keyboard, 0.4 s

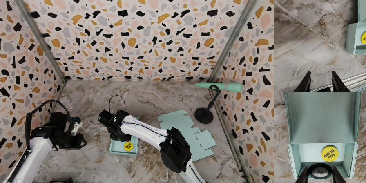R -84 768 325, 1 99 15, 99 1 -11, 40. L -293 742 279, 29 94 20, 96 -28 -8, 34. Camera 859, -1 76 65, 100 1 0

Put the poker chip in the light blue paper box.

R> a22 f25 s6 i1 q2 j1 x6
